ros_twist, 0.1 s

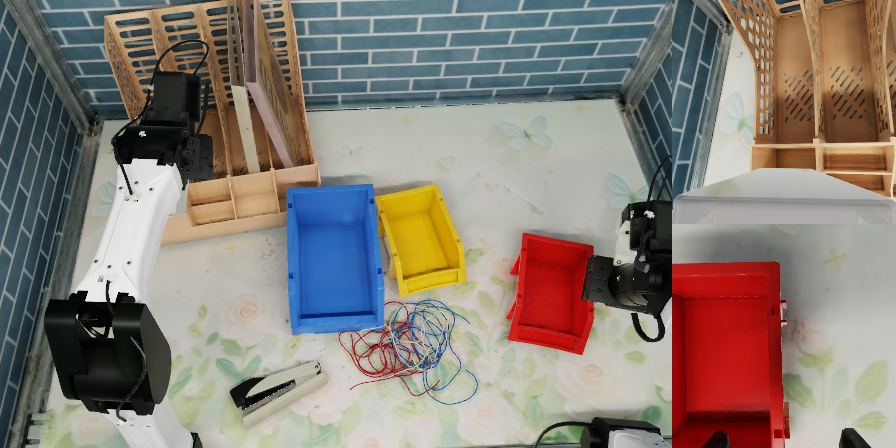R 245 -346 136, 40 -11 -91, -27 -96 0, 51. L 451 319 234, 57 31 -76, 13 -95 -29, 69. Camera -138 77 979, 52 -1 -85, -4 -100 -1

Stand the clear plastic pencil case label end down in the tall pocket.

right_twist: {linear: {x: 0.000, y: 0.000, z: 0.000}, angular: {x: 0.00, y: 0.00, z: 0.00}}
right_gripper: {position: 0.050}
left_twist: {linear: {x: -0.010, y: 0.068, z: -0.030}, angular: {x: -0.37, y: -0.05, z: 0.00}}
left_gripper: {position: 0.028}
